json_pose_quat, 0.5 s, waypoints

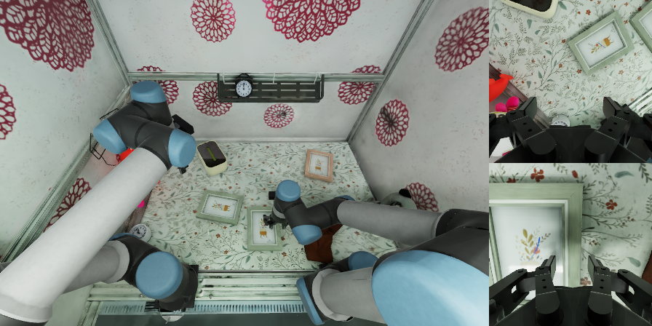R 217 -86 34, 0 0 -100, -1 -100 0, 43. L 331 303 313, 0 2 -100, -68 -73 -2, 85. Camera -129 59 876, 64 -1 -77, -1 -100 0
{"right": {"position": [0.217, -0.086, 0.034], "rotation": [0.002, 1.000, -0.003, 0.000], "gripper": 0.043}, "left": {"position": [0.331, 0.303, 0.313], "rotation": [0.010, -0.930, 0.367, 0.003], "gripper": 0.085}}

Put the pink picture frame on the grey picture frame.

{"right": {"position": [0.218, -0.086, 0.073]}}
